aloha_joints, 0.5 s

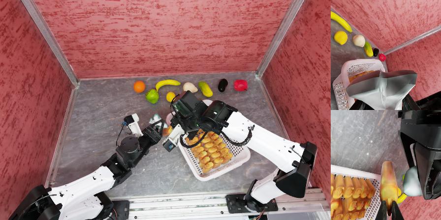R joints 51 90 90 -58 -1 -92, 250 0 232, 33 42 -85, 52 67 53, 5. L joints -46 63 24 34 -12 -63, 276 63 223, 82 -57 -8, -21 -44 87, 41. Camera -107 44 890, 56 -1 -83, -5 -100 -2
[-0.806, 1.095, 0.414, 0.598, -0.207, -1.098, 0.45, 0.883, 1.571, 1.573, -1.013, -0.018, -1.598, 0.06]

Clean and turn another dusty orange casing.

[-0.804, 1.093, 0.414, 0.600, -0.207, -1.098, 0.33, 0.882, 1.650, 1.710, -1.069, -0.015, -1.612, 0.00]
